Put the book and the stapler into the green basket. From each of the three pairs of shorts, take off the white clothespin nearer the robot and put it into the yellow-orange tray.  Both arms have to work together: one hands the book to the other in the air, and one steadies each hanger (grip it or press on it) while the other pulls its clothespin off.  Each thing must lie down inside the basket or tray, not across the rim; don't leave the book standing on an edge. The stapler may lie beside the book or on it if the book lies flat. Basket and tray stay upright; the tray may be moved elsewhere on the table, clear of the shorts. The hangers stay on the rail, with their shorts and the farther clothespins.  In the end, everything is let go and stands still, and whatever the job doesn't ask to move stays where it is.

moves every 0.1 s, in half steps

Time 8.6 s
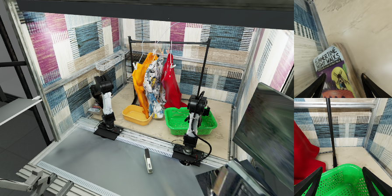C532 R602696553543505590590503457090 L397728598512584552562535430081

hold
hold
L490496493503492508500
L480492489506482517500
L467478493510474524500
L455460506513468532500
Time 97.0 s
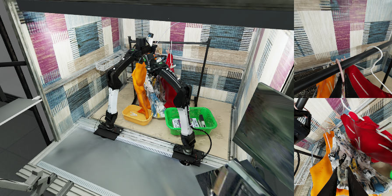C532 R509627574517534593571561465019 L512598617562501579578510438003

R482466504511494514500 L501500496
R484476504509494511500 L501500496
R489484506507496507500 L501500496
R492498506 L501500496
R494502503 L501500496
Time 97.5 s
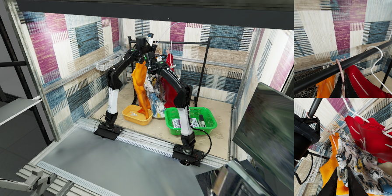C532 R507623574512530595567568470019 L512598617562501579578510438003

R497506503
R500506500
R500508500
R500508500
R500504500
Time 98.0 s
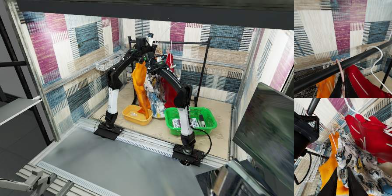C532 R506624574512530595568567470019 L512598617562502579578510438003

hold
hold
hold
hold
hold
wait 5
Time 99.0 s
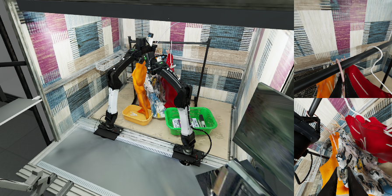C532 R506623574512530595568567470019 L512598617562502579578510438003

hold
R501504476496496496500 L501500499500502500514
R501506450496492493500 L501500499500502500511
R493516439489482483500 L501498499501502499522
R487520439487474476500 L500482500506500494514
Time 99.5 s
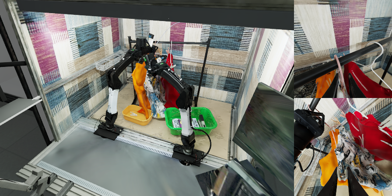C532 R505624567508532594572563473019 L512601617562506578577511437024

R477534455483468472500 L487480484507500493512
R462560465479464465500 L473478468507500493500
R450578473476460462500 L462474445507502493500
R442586476474460460500 L450450425511504489500
R442588479476460465500 L463430407520512486500
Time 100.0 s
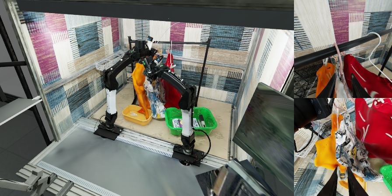C532 R499633560496543590588545483019 L509606612563510577576511436032

R443584480477460466500 L486428395525522486500
R456574487482470473500 L500442421523520489500
R455574489483470475500 L532458448523526491500
R450580490482468473500 L561468467524532493500
R453578493483472477500 L564476476521530496500
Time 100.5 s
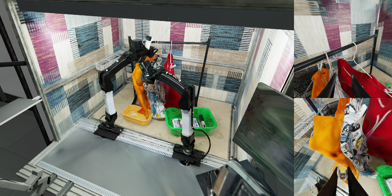C532 R492643557487552584596529497019 L512599600574500567566515427032

R448584493482470476500 L579488488524534496500
R445596493482470473500 L586492498525536494500
R449592494483472475500 L574484500525532494500
R446600494482470473500 L567484513528534491500
R446600494483468475500 L554474525532534487500
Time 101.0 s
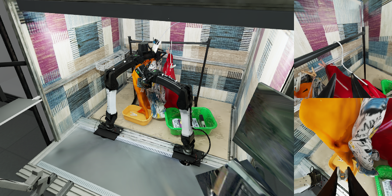C532 R485655555482562576598515511019 L529606602587498550549522416032

R453586496484472479500 L535460524532528484500
R450592496486468477500 L517452508527518484500
R448596496486466477500 L504446487521512487500
R453586496489470480500 L493440479518508487500
R453594496487468479500 L490444484516504487500
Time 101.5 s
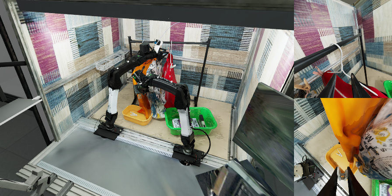C532 R478669553479571567596502527019 L533606605591492541541526413032

R453598496486466477500 L490456490513502490500
R460584497487472482500 L490460493511500491500
R463594497487468479500 L490464493510500493500
R466602497486464477500 L492474497507498493500
R472588497487470482500 L494488500
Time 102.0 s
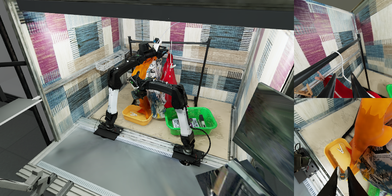C532 R473682552477578559589492545019 L532600604591486540542529414032

R476596501486468480500 L496498501
R482604504484466479500 L496502501
R486590506487472482500 L499504501
R493600507484470482500 L497506503
R500606511483468480500 L499506501
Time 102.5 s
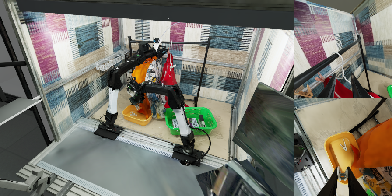C532 R470694551477584549577485562019 L532600604591485539542529414032

R504592513484472484500 L499506501
R510602513483472483500
R516606510480468483500 L496498499
R516602510480472486500 L496496499
R520606508479474487500 L496496499
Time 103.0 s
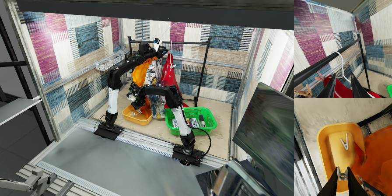C532 R473708553479590538564483575019 L532601604591486540542529414032

R518602504482478490500
R514596500483482492500
R508578500487486496500
R506570500490492499500
R504564499492496500500
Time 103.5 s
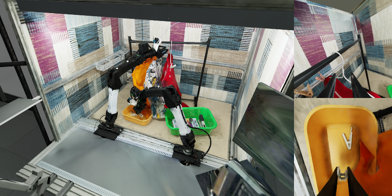C532 R475719554480593532556484581019 L532600604591486540542529414032

R504564499492498500500
R506562500492500500500
R506560500492500500500
R508558500492500500500
R508554500492502500500
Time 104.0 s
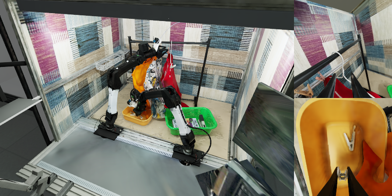C532 R475723554479593531555484582019 L532600604591486540542529414032

R510554499492502500500
R511554497490502499500
R511550497490502499527
R511546497490502499527
R510542496490502499514
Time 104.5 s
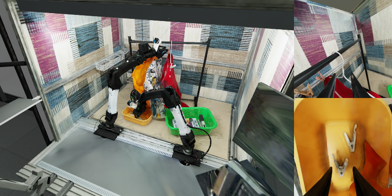C532 R474725554479593532555484582045 L532600604591486540542529414032

R511542494490502499500
R511540494490502499500
R511542494490502499500
R511536494490502499500
R507522496494500500500
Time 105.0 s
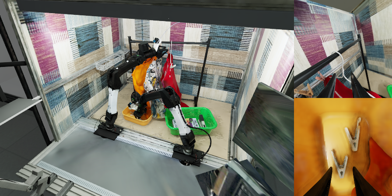C532 R476730554480594528555487582045 L532600604591486540542529414032

R501506499
R497496500
R497494500
R499494501
R500496500
R500496500
R500496500
R500496500
R500496500
R500496500
R500496500
R501466499 L508498506
R503436497 L517496511
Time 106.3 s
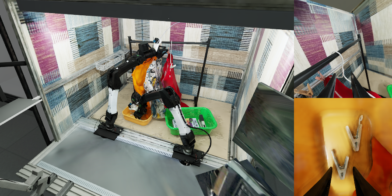C532 R476731553480594527555488582045 L532600604591486540542529414032

R503406497 L524494515
R499410501 L523496514
R507404487504502510500 L525504514
R520412466501502513500 L528504514
R525412452500502514500 L531498514
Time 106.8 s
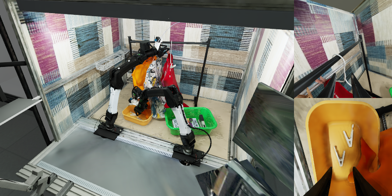C532 R478716552477593529556488582045 L535598607590485540543529415032

R528412446501504518500 L531500511
R528416446501504521500 L531506508
R530422442503506523500 L530508507
R514442460503504520500 L525506506
R514438469507506524500 L527506504
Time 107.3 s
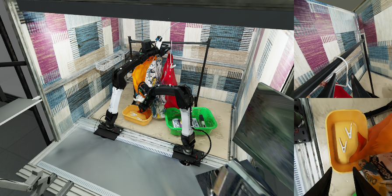C532 R485702542468589532558492581045 L537598609590486541544529415032

R515434473511508525500 L528504503
R525424469514510528500 L531504503
R528404483521514532500 L535506504
R527398499524518535500 L537508503
R523414508521518530500 L534508503
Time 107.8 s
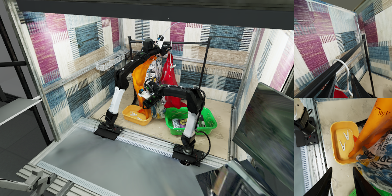C532 R491688536456579542563494577045 L540598611590486541543529415032

R524420518521520527505 L525506500501502501494
R530420530524524524505 L518502499500502500494
R530428530523524523500 L516502496500502500495
R533418532526526523500 L516504496500502500491
R535412535527528524500 L517508497500502500494
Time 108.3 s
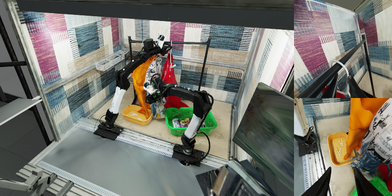C532 R497676539452567556572493569049 L541597611590486541543529415021

R534416537526526523500 L517508497
R540412537526528523500 L513506501500500500491
R543410537527528524500 L511504500500500500494
R541410532526528523500 L506500497501502499494
R545402528528528525505 L499498501500500500494
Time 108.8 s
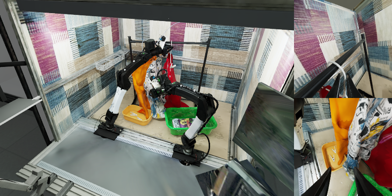C532 R504663544454554571581493558051 L543598611591486540542529414010

R548398525528528525505 L499498501500500500495
R548398525527526527500
R554394522528528528500 L499498501500500500496
R557390520531528531500
R552392515531526531500
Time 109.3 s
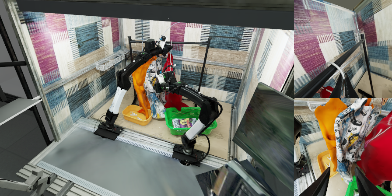C532 R513650547460539583589496545054 L543598610591487540542529414004

R558390513533526532500
R562396511531526534500
R557412511527522530500 L499500499500500500504
R559416514528524531500 L501500499
R562420517531526531500
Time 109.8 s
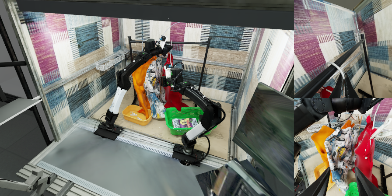C532 R524635549467520592594504533054 L543598610591487540542529414004

R550434515527522527500
R554432522528522528505
R554432525530522527505
R555438527530522527500
R545444525528520523500
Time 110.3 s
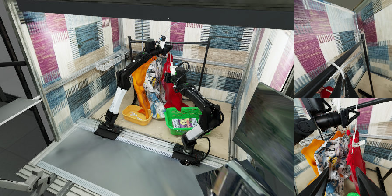C532 R534629554479505598597511521058 L543598610591487540542529414004

R537450523526516520500
R533454521521516518500
R528462520518514516500
R524470518516512513500
R524474515514510511500
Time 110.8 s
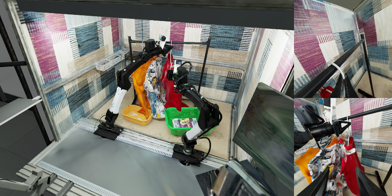C532 R539624557485495599598515515058 L544598610591487540542529414004

R523476514511510511500
R521478516511510511500
R520478514511510511500
R517480511510508510500
R513484507509506508500
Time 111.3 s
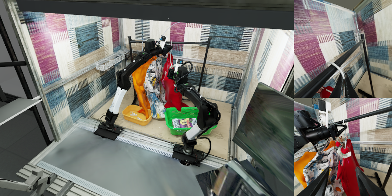C532 R541623559489491599598517512058 L544598610591487540542529414004

R510486504507504507500
R507488504506504506500
R507488504504504507500
R506488503504504507500
R506490503504504504500
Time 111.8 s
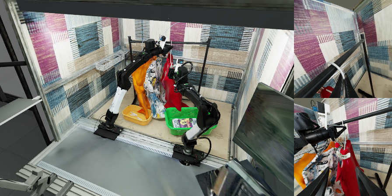C532 R542622560490489599598519511058 L544598610591487540542529414004

R506490500
R503492500
R501496499
hold
hold
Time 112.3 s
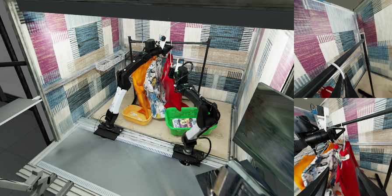C532 R542621560492488599597520510058 L544598610591487540542529414004

hold
R499496521
R499494538499500496500
R500490548
R499484541
R494478528
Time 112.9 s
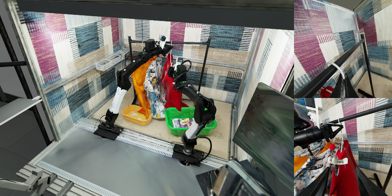C532 R543623568495491599598519507058 L544598610591487540542529414004

R492474520504494499500
R492476517504494499500
R493478516504494499500
R493484516
R493486510
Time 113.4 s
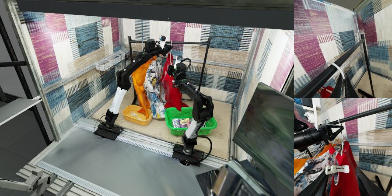C532 R543622572494491599598518508058 L543598610591487540542529414004

R493484510504496499495
R494480508504496499495
R494480506504496499492
R494482503504496499492
R494484500504496499492
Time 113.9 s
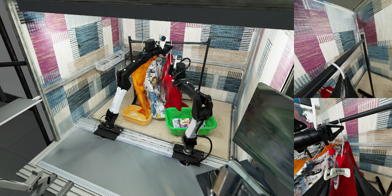C532 R543621574494491599598518508047 L543598610591487540542529414004

R494484500504496499492
R494484500504496499492
R496486499503498497492
R499488499501498499492
R500490497501500499492
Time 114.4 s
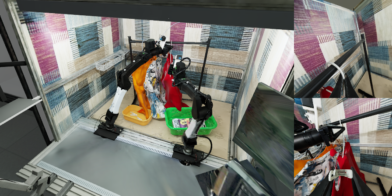C532 R542620574493490599598518509033 L543598610591487540542529414004

R500492497501500499492
R500492497501498499492
R497494497503498500492
R497496497501498501492
R497496497501498501492
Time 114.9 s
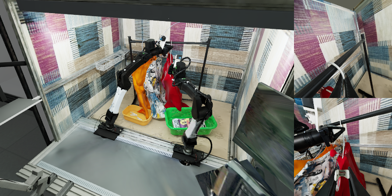C532 R542620574492490599598517510021 L543598611591487540543529414004

R499498499501500501492
R501498499501500501492
R501498499501502501492
R501498499501502501493
R501500499500500500493
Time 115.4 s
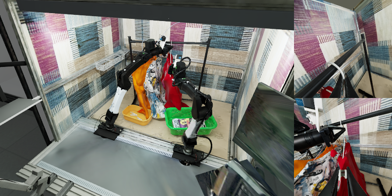C532 R542620574492490599598517510016 L543598611590487540543530415004

R503500500500502500495
R503500500500500500495
R500500500500500500506
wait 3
R501492484
R501482470
R503474458
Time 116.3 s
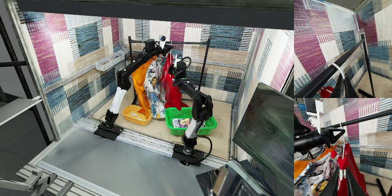C532 R543617572492488599598518510015 L543598611590487540543529414004

R503476452
R498482453
R498490456492500497500
R499506473489502497500
R497518489487502496500
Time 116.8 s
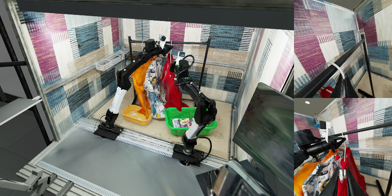C532 R543609563492484598598519511015 L543598610591487540543529414004

R496526501487502496500
R497530506487502496500
R496526504489500494500
R494524506490500496500
R496520504492500497500
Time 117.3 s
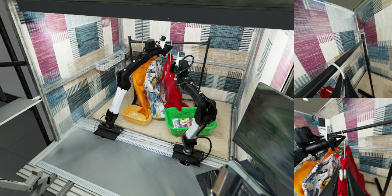C532 R543611563492487599598519510015 L543598610591487540543529414004

R496514504494500497500
R499510504
R500504503
R500502503
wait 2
R483504480494496497500 L500500500500500500514
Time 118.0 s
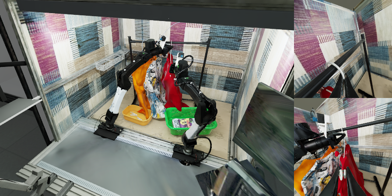C532 R543613563492490599598518509015 L543598610591487540543529414005

R467506459490492493500 L500500500501500499511
R453508439482482487500 L500500500501500499521
R455504429475478483500 L500500500500500500513
R459508425470476479500 L477500489500500500512
R455526424466472475500 L458500480501500499505
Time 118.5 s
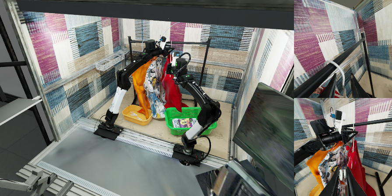C532 R532612553479502598597512521015 L544602611591489541542528414031

R453558431460470469500 L436498468501500499505
R456578439459470465500 L415464455507500490500
R462586451462474468500 L402436442506498486500
R466586460465476470500 L401432432501496484500
R469582469470478473500 L409444432496494487500
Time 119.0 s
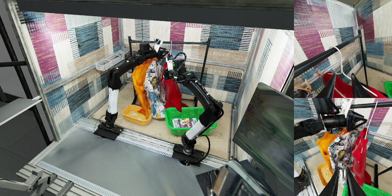C532 R525623543466527590594500535015 L531603603590492542543526413034

R472576475473478476500 L409466444490492490500
R473572476474478480500 L409484455484490493500
R472574477474480480500 L408498462480488494500
R479560482480484486500 L431502476483490497500
R479564482479484484500 L426504478483488497500
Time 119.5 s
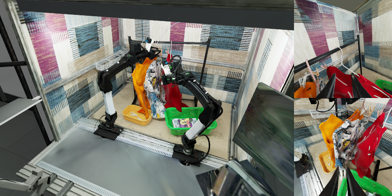C532 R521634540462543582589494545015 L516599594588490546547519414034

R480572483476484485500 L424510475483488497500
R476584479473480482500 L411520471479486499500
R479572482477484486500 L426508475484490496500
R480572480477484486500 L425502470486488494500
R482572479477482486500 L425512470483488494500
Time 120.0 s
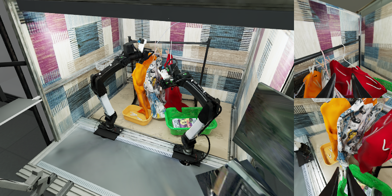C532 R518644537460556573585492552015 L503600588585492552552511415034

R480580477473482485500 L416526468480486497500
R483570480476484487500 L432518475483488497500
R483578475472482486500 L436514476486490497500
R483588469469480483500 L442518479486490497500
R484582470470482485500 L450528487484492499500
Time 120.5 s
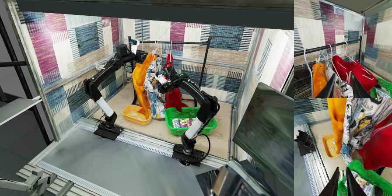C532 R515656535460569561579492561015 L491602582582494557557504418034

R483590466465480482500 L467522493489494500500
R484594462462478482500 L482512499492496500500
R487578465467482485500 L493514501493498501500
R486586460463480483500 L493514501493498501500
R486588458460478483500 L493510501
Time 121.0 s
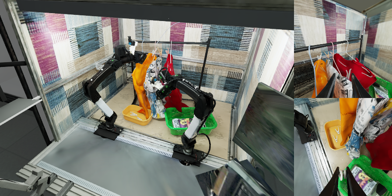C532 R513669531464583543572496569015 L488603581581495558558501419034

R489574463466482486500 L493510501
R489580460462480485500 L494508500
R486580458459480485500 L496504499
R474590463455476480500 L496500499
R465594470452474477500 L496498499
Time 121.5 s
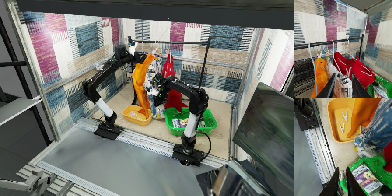C532 R509685528471594520564504577015 L488604581581497558558500419034

R453580487459474479500 L496496499
R448564504467478485500
R448550510475480486500
R449544517483482489500
R448542521487484490500
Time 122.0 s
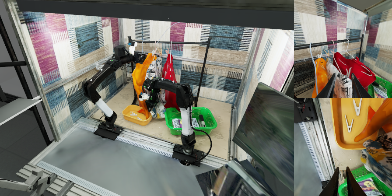C532 R497697533480598502554509583015 L487604581581496559559500419034

R448542527493486490500
R466530517494490492500
R466530520499492490500
R465532527501492490500
R451536538506492492500
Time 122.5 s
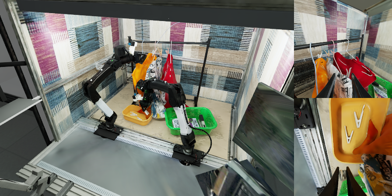C532 R487703541483598504549505587015 L487604581581496559559500419034

R468536524501494490500
R466538526503494492500
R460534534507494493500
R446536545511494494500
R462534530508494494500
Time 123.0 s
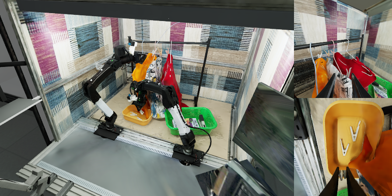C532 R477709550485598510546498589015 L487604581581496559559500419034

R460538528511496494500
R458536531514496494500
R439536547520496497500
R455534534514498497500
R463548528511498497500
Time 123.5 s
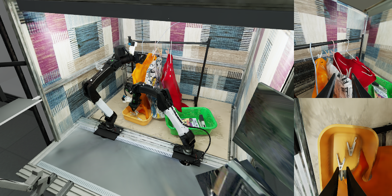C532 R466714557484597520543489590015 L487604581581496559559500419034

R469552526510498496500
R469550528511498497500
R476554518507500499500
R489552506
R496550501
